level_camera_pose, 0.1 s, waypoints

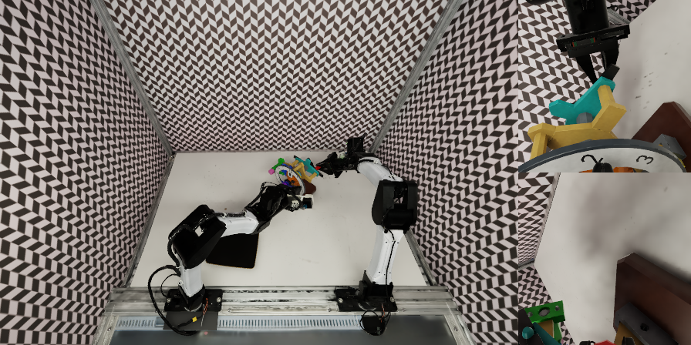R 269 757 641, -63 64 44, 45 77 -46, 16. L 145 703 483, 72 18 67, 23 85 -48, 0. Camera 881, -1 78 63, 100 2 0
R567689410437564544545577454016 L536676371572518567523585452000

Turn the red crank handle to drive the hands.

R567689410437564544545576454000 L536682369571520567522585451000
